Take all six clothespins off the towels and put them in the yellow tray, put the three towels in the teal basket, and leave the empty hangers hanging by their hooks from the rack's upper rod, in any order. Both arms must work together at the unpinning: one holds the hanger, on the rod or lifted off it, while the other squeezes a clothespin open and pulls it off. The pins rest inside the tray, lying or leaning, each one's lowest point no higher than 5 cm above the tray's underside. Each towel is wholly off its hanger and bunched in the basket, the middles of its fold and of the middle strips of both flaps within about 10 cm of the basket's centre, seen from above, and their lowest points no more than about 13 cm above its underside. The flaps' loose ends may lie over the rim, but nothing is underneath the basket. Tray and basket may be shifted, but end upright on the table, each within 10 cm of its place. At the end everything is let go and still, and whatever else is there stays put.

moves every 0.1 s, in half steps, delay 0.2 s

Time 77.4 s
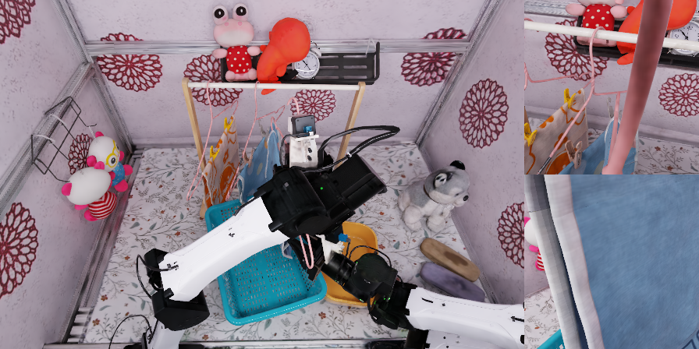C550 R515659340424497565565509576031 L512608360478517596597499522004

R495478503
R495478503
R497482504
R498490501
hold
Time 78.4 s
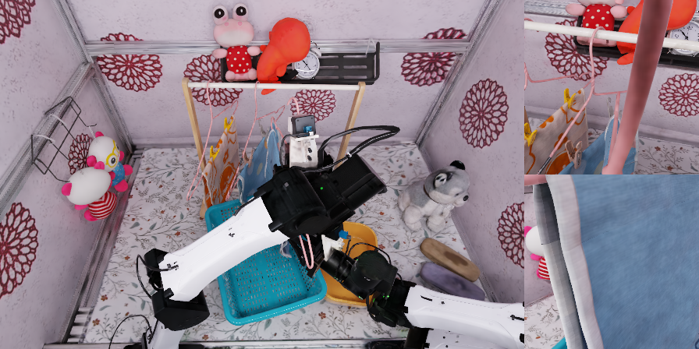C550 R515656341424494565564510576031 L512608360478517596597499522004

R515500503
R519500501
R518508499
R515514498
R510522497496498493500
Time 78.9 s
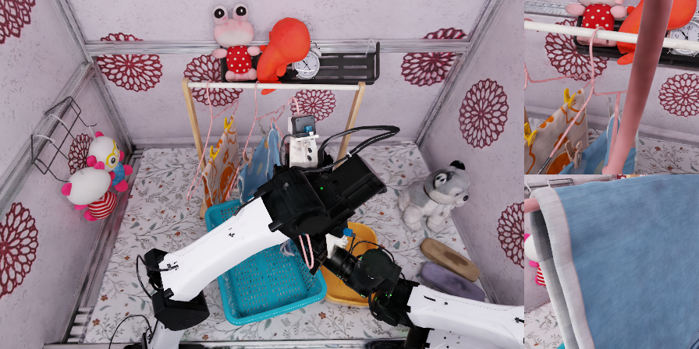C550 R516654341425492565565511576031 L512608360478517596597499522004

R506526494496498493500
R504528495496498493500
R504528495496498493500
R505528497496498493500
R505524497496498493500
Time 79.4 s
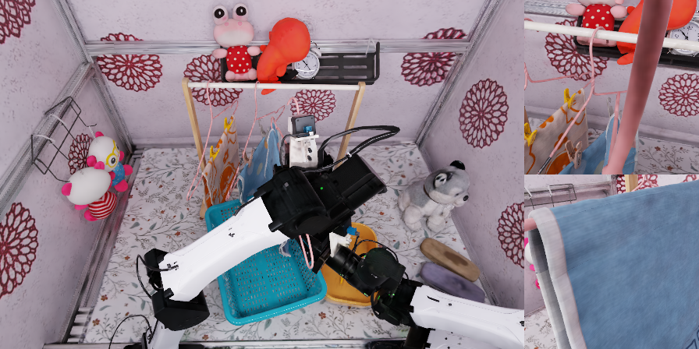C550 R517653342425491565564511576031 L512608360478517596597499522004

R504514498
R501506497
R500504500
hold
hold
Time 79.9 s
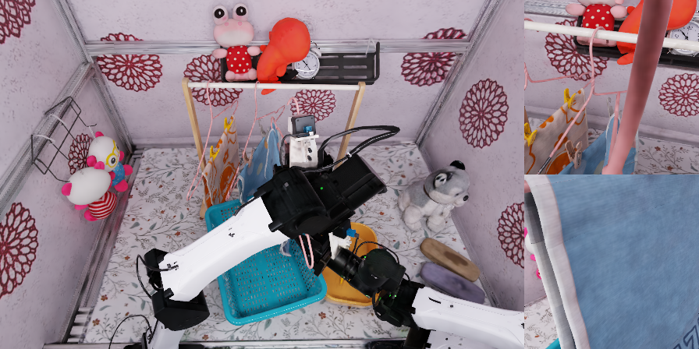C550 R518656341424494564564511576031 L512608360478517596597499522004

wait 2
R497500495
R496500489
R495500487
R491500487
R488498491
R488498495
R493496499
